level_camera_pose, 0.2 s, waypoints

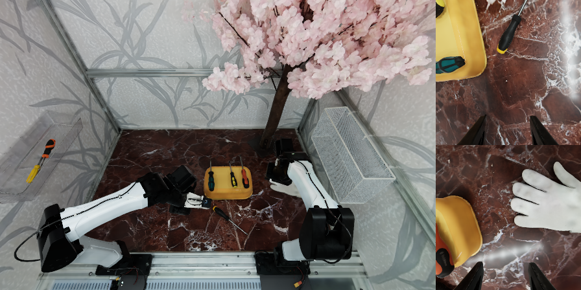R 245 750 435, 0 96 29, 96 8 -28, 49. L -111 737 312, 30 94 19, -17 24 -95, 47. Camera 888, 0 77 64, 100 0 0
R561687359500596529596508472049 L472684328530594519483524405047

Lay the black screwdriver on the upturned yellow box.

R561688361500595531596509473050 L483689329527596507463517409049
